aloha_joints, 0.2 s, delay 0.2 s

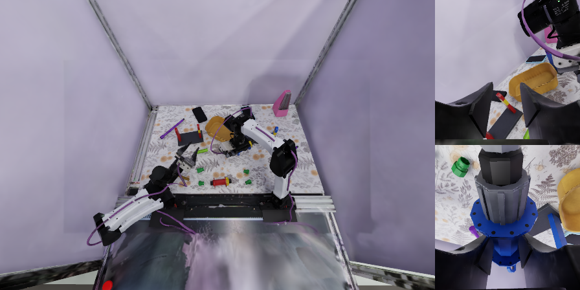R joints 38 109 100 -85 0 -82, 284 -120 148, -6 -4 -100, 86 51 -7, 34. L joints -49 21 18 18 -9 35, 206 139 299, 74 -62 26, -44 -73 -52, 43. Camera -174 11 958, 51 2 -86, 1 -100 -2
[-0.857, 0.375, 0.316, 0.312, -0.157, 0.608, 0.49, 0.668, 1.910, 1.745, -1.479, -0.006, -1.429, 0.39]

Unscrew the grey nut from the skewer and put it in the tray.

[-0.948, 0.503, 0.167, 0.554, -0.105, 0.852, 0.48, 0.666, 1.894, 1.765, -1.491, 0.007, -1.430, 0.00]
